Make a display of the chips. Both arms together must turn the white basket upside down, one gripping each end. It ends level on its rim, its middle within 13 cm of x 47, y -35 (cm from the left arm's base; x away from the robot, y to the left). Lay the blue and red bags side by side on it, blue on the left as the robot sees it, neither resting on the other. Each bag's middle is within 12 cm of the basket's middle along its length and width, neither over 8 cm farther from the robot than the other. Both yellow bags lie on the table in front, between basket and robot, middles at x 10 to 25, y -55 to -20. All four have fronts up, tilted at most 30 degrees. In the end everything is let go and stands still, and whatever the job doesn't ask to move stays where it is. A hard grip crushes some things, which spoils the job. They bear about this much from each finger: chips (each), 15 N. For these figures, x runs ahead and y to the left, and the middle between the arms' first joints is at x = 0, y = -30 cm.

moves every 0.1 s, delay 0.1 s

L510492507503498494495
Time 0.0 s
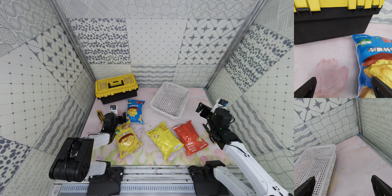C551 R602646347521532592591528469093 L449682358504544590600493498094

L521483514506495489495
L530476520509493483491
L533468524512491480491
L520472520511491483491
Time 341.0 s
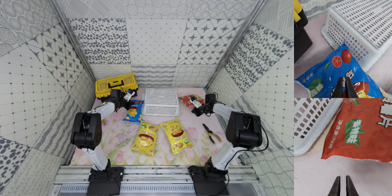C551 R600695366474587541585501552010 L477677377561561550571485431010

R501486499516488499500 L479484491502496482507
R501484501518487499506 L478485490502495481510
R500483502521485499506 L478487487501495480510
R501485500518487499500 L484488486501497483506
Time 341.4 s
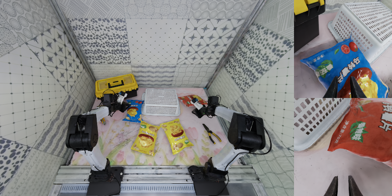C551 R600694366468582548579495561019 L468679374566553553574471439026

R501485500517489499506 L480491484499496482510
R499484503517489499506 L482492481499496481510
R498485501514492499500 L486492482500497484505
R499486500514492499500 L484495478498496483505
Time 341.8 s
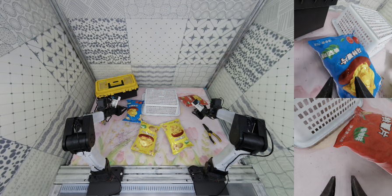C551 R600693366463575554573488568025 L460683368569546556572454448038

R500486500514492499500 L485493476498497482505
R500486499512493499500 L488492479499498485500
R500486499516490499505 L488495475497497484500
R499486499520487500505 L490495472497497482500
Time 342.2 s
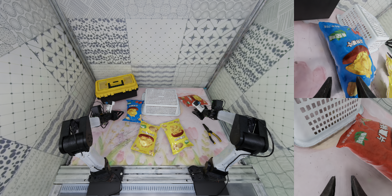C551 R600692366459570558568482571026 L454686361571540558568440457043

R499487498518489500500 L492495475498497485500
R498487499519488499500 L493495474497497485500
R496487500519488499500 L495493476498498485500
R496490499518489499500 L495494476498498486500
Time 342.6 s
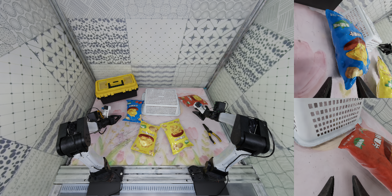C551 R600689366451559564560469574030 L450689351573533560560426468043

R498493498516490500507 L496495477498498487500
R498496498514491500507 L499494481499499489500
R498498497512492500500 L501494483499499490500
R497499496510493500500 L501493486500499491500
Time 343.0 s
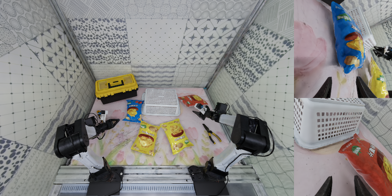C551 R600687367447551567555460574036 L448691345574529561553419475043

R497499495509494500500 L501493488501499492500
R498500495508495500500 L500493489501500493500
R499501495506496500500 L500493491502500495500
R499500495511493500500 L500492494502501496500
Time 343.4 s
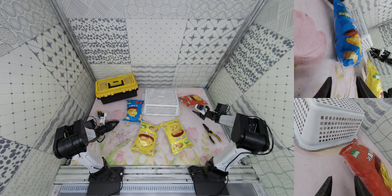C551 R600686368443546568551454573036 L448691342574527562549415479043

R498499495517490501500 L502493495502501497500
R497499495522488501506 L502492497502502497500
R496497495525487501506 L501493497502502498500
R495492496528487500506 L501493497502502498500
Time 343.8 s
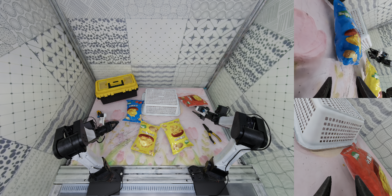C551 R600687368437536569546445570040 L448691341574526562547414479043

R495488497531487500500 L501494498
R496487497524490500500 L501495499
R497488496515494500500 L501497500
R498487495509497499500
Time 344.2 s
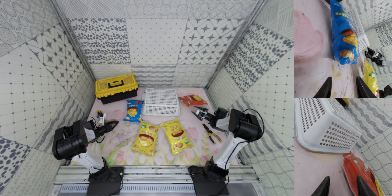C551 R599687368429519568539430560044 L448690341575523562546414477043

R499491495505499500500
R500495495
R500497495
R500499495
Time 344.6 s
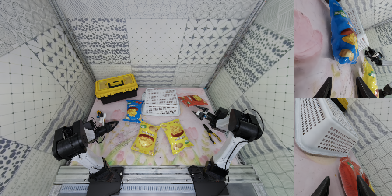C551 R598685368428515568537426556044 L448689341575523561545414477043

R501498497
R501498499
R501497500
R500497501
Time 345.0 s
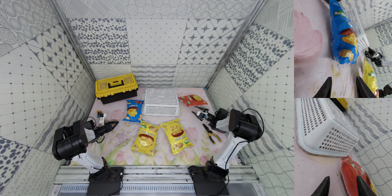C551 R598685367428515568538427557044 L448689341575523561545414477043

R500497501
R500497501
R500498500
hold
hold
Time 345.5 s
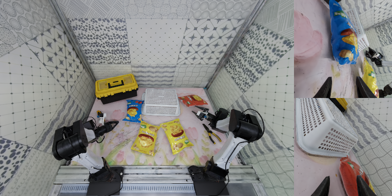C551 R598684367428515568538427556044 L448689341575523561545414477043

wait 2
R498501503505498495500
R496500506510497490500
R495500509516495485500
R494499511519494483500
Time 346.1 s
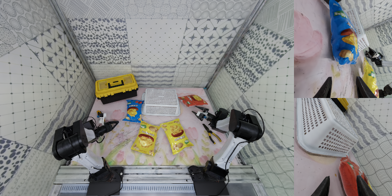C551 R598684367428515568534423553044 L448689341575523561545414477043

R489501514520493482500
R485505515519492482500
R484509515515493485500
R486513514511495488500
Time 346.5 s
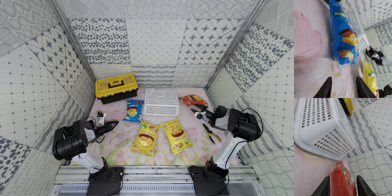C551 R595681371425514565514408536044 L448689341575523561545414477043

R488517512506497492500
R493516509503498495500
R494515509501499497500
R495513509
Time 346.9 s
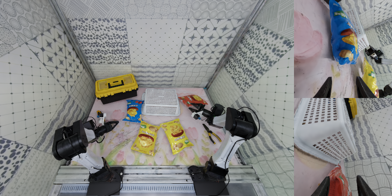C551 R592683373424514563508405531044 L448689341575523561545414477043

R493513510498500498500
R492513511
R492513511498500499500
R495513509
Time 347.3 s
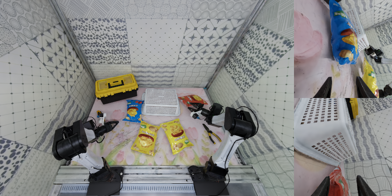C551 R589683375423515562506405531044 L448689341575523561545414477043

R498514507
R500512506
R500511506
R500511505
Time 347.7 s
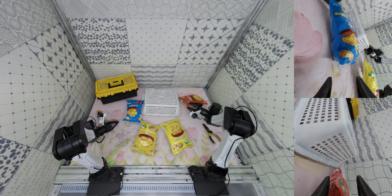C551 R589683375423515562506405531044 L448689341575523562546414477043

R500511505
R499510504
R499506502
R499502501
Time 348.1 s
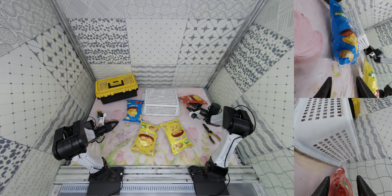C551 R589686376424516562506406533044 L448689341575523562546414477043

hold
hold
R500500500500499500495
R500500500500499500495
R500500500500499500495
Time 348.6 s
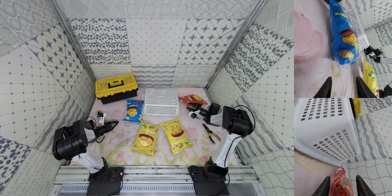C551 R589686377424517563506406532040 L448689341575523562546414477043

R499501499500499500495
R499501498499500500495
R499501498499500500495
R500500499500500500495
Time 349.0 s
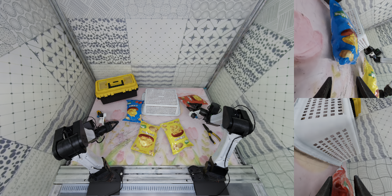C551 R589686377424517562506406533034 L448689341575523562546414477043

R500499499500500500495
R500499499500500500495
R499499499500500500495
R500499499500500500495
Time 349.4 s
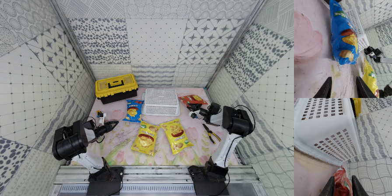C551 R589687377424517562506406533027 L448689341575523562546414477043

R500499499500500500495
R500499499500500500495
R500499499500500500495
R500499499500500500495
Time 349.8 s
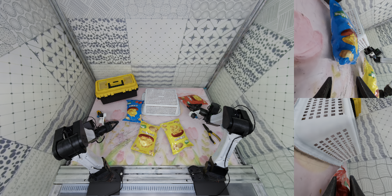C551 R589687377424517562506406533020 L448689341575523562546414477043

R500499499500500500495
R500499499500500500495
R500499500501500500495
R500498500501500500495
